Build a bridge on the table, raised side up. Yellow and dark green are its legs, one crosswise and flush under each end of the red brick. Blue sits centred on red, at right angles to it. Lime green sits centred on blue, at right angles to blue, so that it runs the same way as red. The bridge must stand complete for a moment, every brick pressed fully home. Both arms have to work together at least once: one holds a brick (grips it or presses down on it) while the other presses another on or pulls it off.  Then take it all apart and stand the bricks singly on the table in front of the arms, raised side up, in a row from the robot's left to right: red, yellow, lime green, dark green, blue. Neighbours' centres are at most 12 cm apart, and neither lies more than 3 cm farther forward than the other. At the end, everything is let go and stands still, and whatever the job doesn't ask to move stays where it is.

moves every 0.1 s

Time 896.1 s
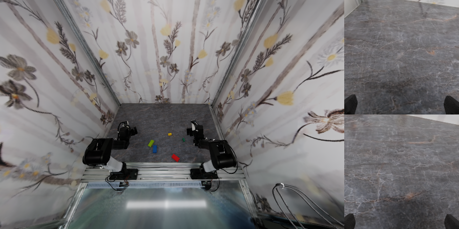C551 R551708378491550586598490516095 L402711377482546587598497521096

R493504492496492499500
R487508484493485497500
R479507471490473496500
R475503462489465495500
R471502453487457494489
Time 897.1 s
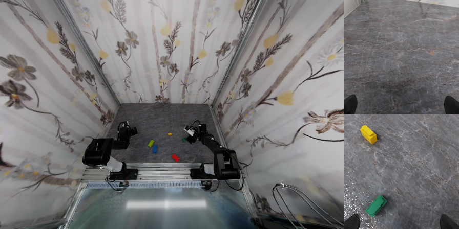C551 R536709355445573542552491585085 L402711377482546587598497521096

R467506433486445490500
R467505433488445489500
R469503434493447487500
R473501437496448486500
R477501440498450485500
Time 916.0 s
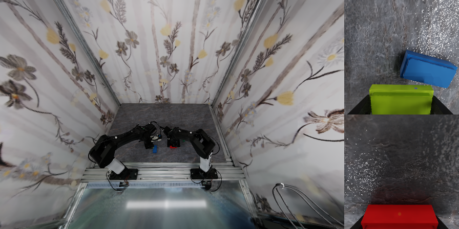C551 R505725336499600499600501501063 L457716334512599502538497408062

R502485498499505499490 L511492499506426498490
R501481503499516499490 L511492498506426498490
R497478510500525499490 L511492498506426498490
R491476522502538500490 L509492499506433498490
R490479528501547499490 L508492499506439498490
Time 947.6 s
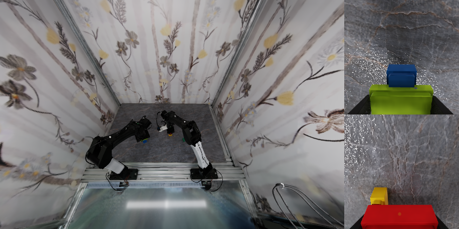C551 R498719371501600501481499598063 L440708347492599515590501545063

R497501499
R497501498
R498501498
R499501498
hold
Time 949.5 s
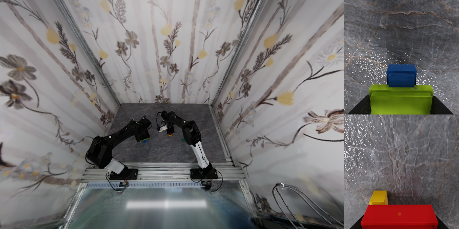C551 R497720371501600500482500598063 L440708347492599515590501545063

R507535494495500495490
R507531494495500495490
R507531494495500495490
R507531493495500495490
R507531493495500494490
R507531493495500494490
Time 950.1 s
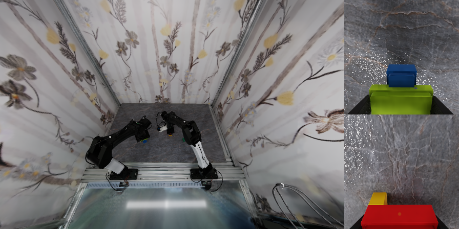C551 R497720371500600501482500598063 L440708347492599515590501545063

R507531494495500494490
R507531494495500494490
R507531494495500494490
R505518495496500496490
R503504496498500498490
R502495497499502499490
R502487498499504499490
R504480498500513500490
R504473499502521502490
R513476492503536502490
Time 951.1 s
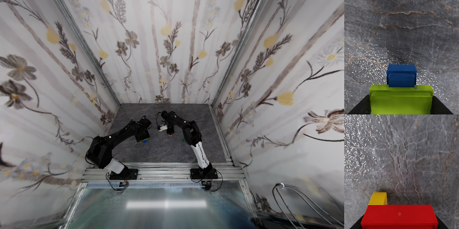C551 R498717370501600500495500600063 L440708347492599515590501545063

R521483484502547502490
R531493476500556501490
R533499478500561501490
R533502480501563501490
R531501482502564502490
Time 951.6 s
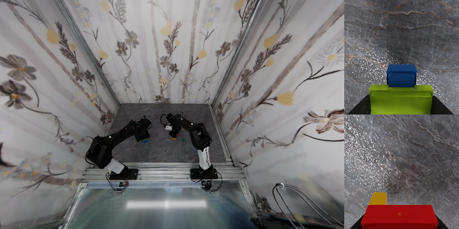C551 R511715358502600498558501582063 L440708347492599515590501545063

R528500483502560502490
R527499485503556501490
R522500489503546501490
R518500492503538501490
R511503497502527501490
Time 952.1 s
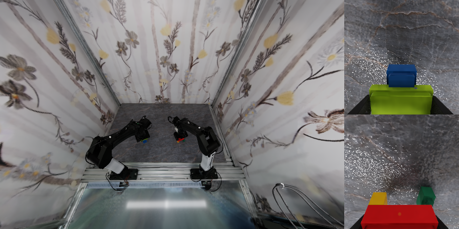C551 R522715350501600497594500535063 L440708347492599515590501545063

R507506500502518500490
R504505503502510500490
R503503504502506500490
R502500506502503500490
R501499506
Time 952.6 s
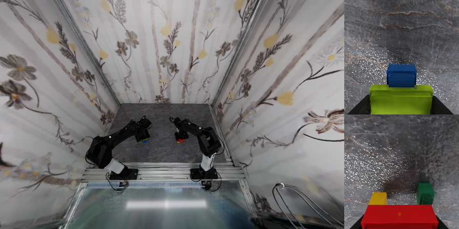C551 R523717349500600497597500524063 L440708347492599515590501545063

R502499505
R502498505
R502499504
R501499504
R500499503
R500499502
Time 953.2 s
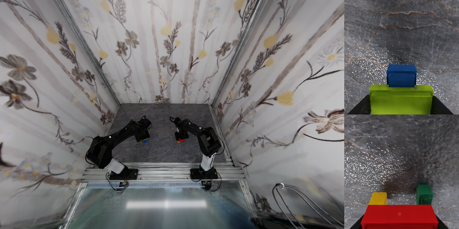C551 R523717349500600498597501523063 L440708347492599515590501545063

R500499502
R500499502
R500499502
R500499502
R500499502
R500499502
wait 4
R503503500500499500490
R505506501500498500490
R505506500
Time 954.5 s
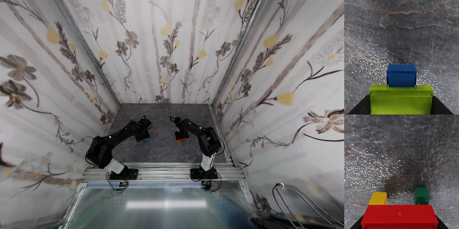C551 R523717351500600499597501523063 L440708347492599515590501545063

R504506498
R503506495499497499490
R502506494498498499490
R503506494498498499490
R502505494
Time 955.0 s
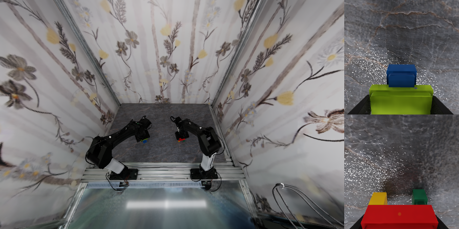C551 R524718351500600499597500524063 L440708347492599515590501545063

R501503496
R500502498
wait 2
R500501499
R500503499499500499490
R500504498
R500505498498500499490
R501506498
R501507497497500499490
R501510496496500499490
R501512494495500499490
R501516492494500499490
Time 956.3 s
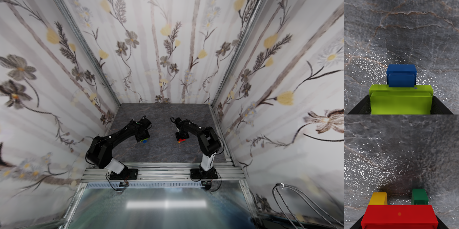C551 R525719350501600498597500525063 L440708347492599515590501545063

R501519490494500499490
R501520490494500500490
R502523488494500499490
R503523488493500499490
R503523487493500499490
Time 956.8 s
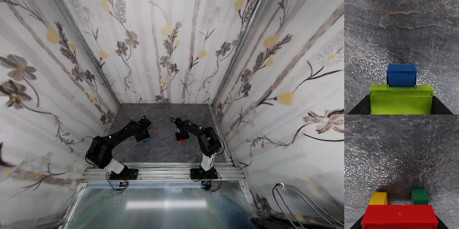C551 R525719350500600499597500525063 L440708347492599515590501545063

R503523488493500498490
R502523488493500498490
R502523488492500498490
R503523488492501498490
R503523488492501498490
R503523488492500498490
R494518494496500502490
R484512501499499507490
R483512503499499507490
R482512504500499508490
R482512504500499508490
R482512504500499508490
R486511501498499506490
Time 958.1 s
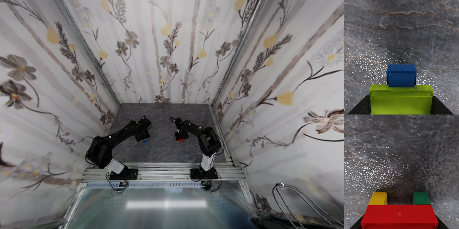C551 R522720351496600501597504525063 L440708347492599515590501545063

R490509499498499504490
R498513492494500499490
R507517485491501495490
R509519483490501494490
R510521482490501493490
R510521482490501494490
R510521482490501494490
R510521482490501494490
R510521482490501494490
R510521482490501494490
R510521482490501494490
R510521482490501494490
R510521482490501494490
R506512489493501494490
R503504496496501494490
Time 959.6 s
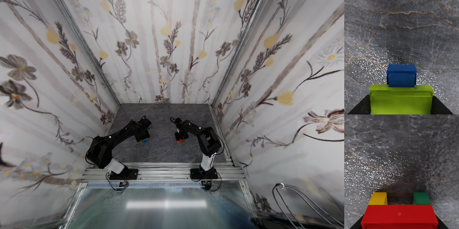C551 R522720351497600501597503525063 L440708347492599515590501545063

R502497496496502494490
R501489497497504496490
R490486499497508497490
R480485503498510497490
R459490507499513497490
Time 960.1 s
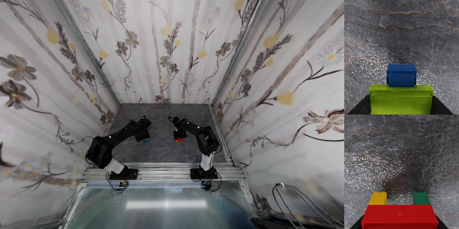C551 R517717352498600499598502521063 L440708347492599515590501545063

R446498508498515497490
R440503509497516496490
R441503510498516496490
R450501510499515497490
R459500509499513498490
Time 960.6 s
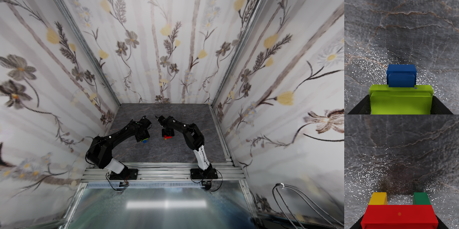C551 R491718357498600500600502509063 L440708347492599515590501545063

R475503506499511497490
R485506504499508497490
R497510499498506496490
R502512497498504496490
R503508498498503497490
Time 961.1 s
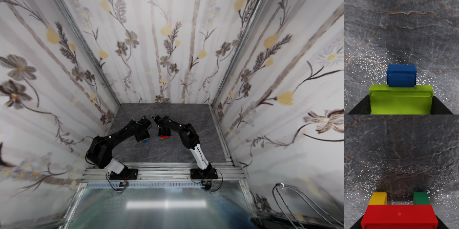C551 R485720359498600499600502502063 L440708347492599515590501545063

R503507498499502497490
R503506498499502497490
R503506498499502497490
R503506498499502497490
R503507498499501497490
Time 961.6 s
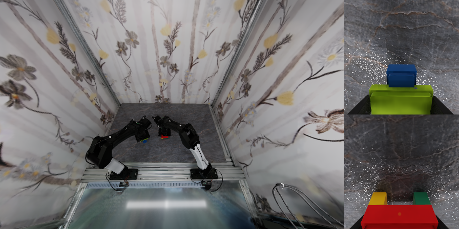C551 R485720359498600499600502501063 L440708347492599515590501545063

R503506498499501497490
R503504498499501497490
R502503498
R502503498
R502503498
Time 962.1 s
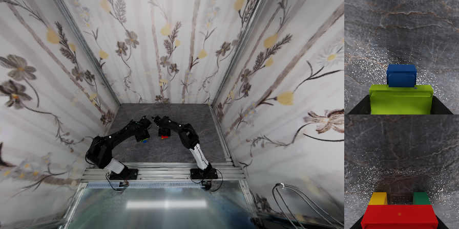C551 R485720359500600500600500500063 L440708347492599515590501545063

R502503498
R502503498
R502503498
R502503498499500499526
R502503498499500499526
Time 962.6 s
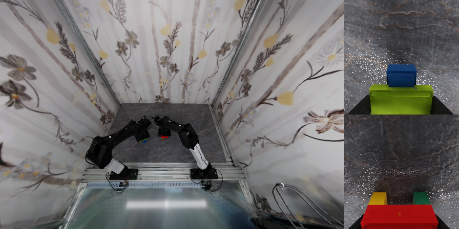C551 R486721358501600499600499500076 L440708347492599515590501545063

R502502499499500499523
R500497501
R498492503502499502500
R497491503502499503500
R501482500501499501500
R504473496499499500500
R496455505503496504500
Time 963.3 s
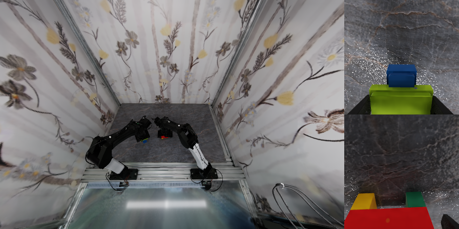C551 R488722356505600494600495500088 L440708347492599515590501545063

R486438516509493509500
R492438518514485514500
R505446512517478516500
R523461506521467519500 L501494500
R529472509526459524500 L502488500
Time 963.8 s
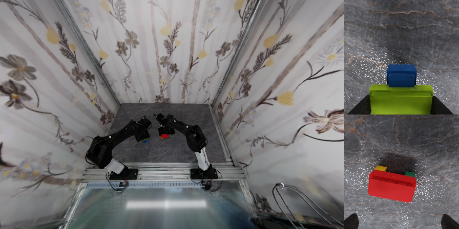C551 R492707356491599506597507523088 L440708347491599515590501545063

R530477514530453528488 L514487503500505500490
R523475519534448532488 L527488507501509499490
R517472520537445534493 L546494512500515500490
R515471518539443534500 L559499513498519501490
R516471514539445533500 L567501516498521501490
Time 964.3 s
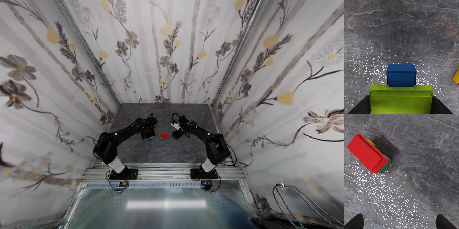C551 R512706357454587518567521571077 L455705351494598516595501531063

R516471511538446532500 L569500517499522500490
R512472509534454528500 L563499515499520500490
R510473508531461525500 L558498513499519500490
R504481505523470520500 L548499510499516500490
R501485504516478516500 L541500508499513500490
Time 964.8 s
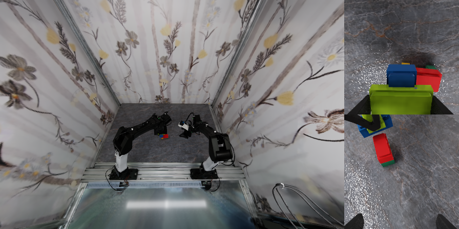C551 R522703360427567514527509596077 L480704359499598519600500508063

R497484504512485512500 L526504503498509500490
R495482504510490510500 L515508499497506501490
R494484504507494508500 L506508496497504501490
R495486505505496507500 L504505497498503501490
R496487505504498506500 L505502498
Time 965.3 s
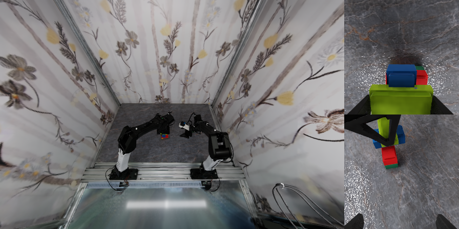C551 R521701360422562512518503598077 L484706360499598518600501503063

R496487505503498506500 L505501498
R497489505502499505500 L505501498
R498493504502499504500 L505501499
R499497501 L504502499
L503502499
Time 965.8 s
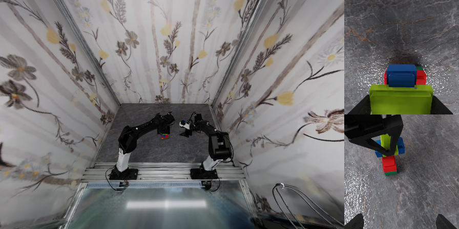C551 R521698361419558512516502599077 L484706360499598518600501502063

L502501498
hold
R501502500
R501502500
R501502500
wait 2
R500502499
R500502499
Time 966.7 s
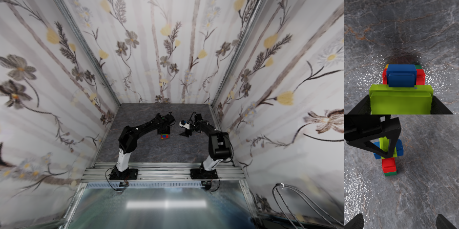C551 R521698361419557512516502599077 L485706359499599517600501501063

hold
R500502499
R500502499
R500502499
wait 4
L502503498
L505506496
L505506496
L503506497
L500505499
L499504499
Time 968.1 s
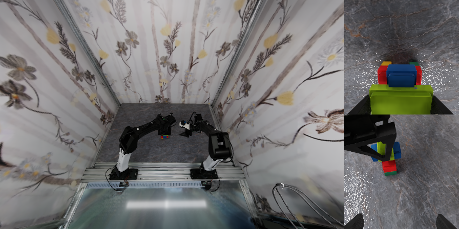C551 R521698361419558512516502599077 L487707358499599517600501499063

L499504500
L499504499
L498504499
L498504499
L498502499
hold
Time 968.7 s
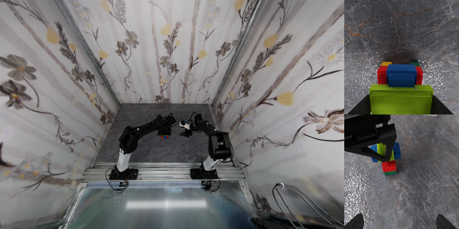C551 R521698361419558512516502599077 L486708358499599517600501500063

hold
L498501502
L497502503
L497501503
L497501503
L498500503
L497500503
L497500503
L497500503
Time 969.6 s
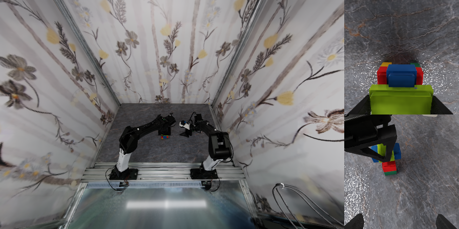C551 R521698361419558512516502599077 L486708358499599517600501501063

L498500502
hold
hold
hold
L500501500
